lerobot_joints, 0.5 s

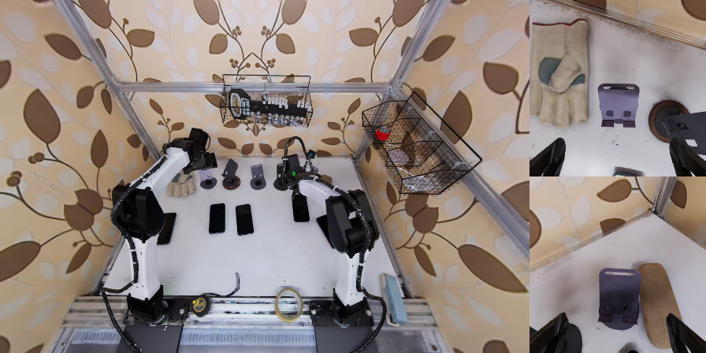R joints 19 116 82 -12 44 36, 514 -243 134, 70 -48 -53, -57 -82 -1, 92. L joints -13 125 116 -56 -16 -27, 527 236 158, 48 18 -86, 32 -95 -2, 92. Camera -59 -56 801, 64 1 -77, 1 -100 0
{"right_j1.pos": 19.4, "right_j2.pos": 116.4, "right_j3.pos": 81.9, "right_j4.pos": -12.2, "right_j5.pos": 43.7, "right_j6.pos": 35.9, "right_grip.pos": 98, "left_j1.pos": -13.2, "left_j2.pos": 125.5, "left_j3.pos": 116.5, "left_j4.pos": -56.2, "left_j5.pos": -15.5, "left_j6.pos": -27.2, "left_grip.pos": 99}

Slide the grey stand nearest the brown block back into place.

{"right_j1.pos": 18.2, "right_j2.pos": 120.0, "right_j3.pos": 83.0, "right_j4.pos": -11.1, "right_j5.pos": 43.6, "right_j6.pos": 35.7, "right_grip.pos": 100, "left_j1.pos": -13.2, "left_j2.pos": 125.5, "left_j3.pos": 116.5, "left_j4.pos": -56.2, "left_j5.pos": -15.5, "left_j6.pos": -27.2, "left_grip.pos": 100}
